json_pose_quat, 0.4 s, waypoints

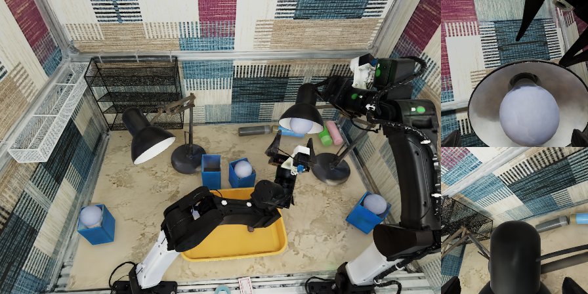R 408 -218 450, 80 41 -43, 9 -80 -59, 79. L 326 -138 355, 82 -25 51, -19 -97 -17, 86. Camera -163 71 886, 65 0 -76, 1 -100 0
{"right": {"position": [0.408, -0.218, 0.450], "rotation": [0.300, -0.840, 0.103, -0.440], "gripper": 0.079}, "left": {"position": [0.326, -0.138, 0.355], "rotation": [0.041, 0.478, -0.123, 0.868], "gripper": 0.086}}

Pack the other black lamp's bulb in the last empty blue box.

{"right": {"gripper": 0.080}, "left": {"position": [0.335, -0.147, 0.340], "rotation": [0.009, 0.495, -0.148, 0.856]}}
